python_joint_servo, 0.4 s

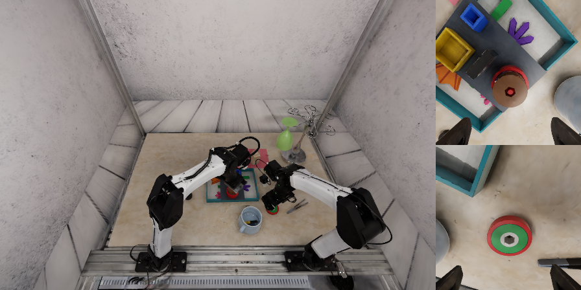R joints 27 88 57 -61 -1 -4, 223 -192 71, -2 -1 -100, 50 -87 0, 90. L joints -47 109 97 -65 0 -1, 288 9 140, 16 -15 -98, -70 -71 -1, 77. Camera -144 76 886, 67 0 -74, 0 -100 0
right.servo_j([0.467, 1.540, 1.003, -1.064, -0.010, -0.063])
right.gripper.move(0.090)
left.servo_j([-0.814, 1.902, 1.688, -1.128, 0.001, -0.019])
left.gripper.move(0.077)

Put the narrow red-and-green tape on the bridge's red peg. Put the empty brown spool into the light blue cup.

right.servo_j([0.463, 1.519, 1.003, -1.064, -0.010, -0.073])
left.servo_j([-0.814, 1.916, 1.701, -1.143, 0.004, -0.028])
left.gripper.move(0.078)
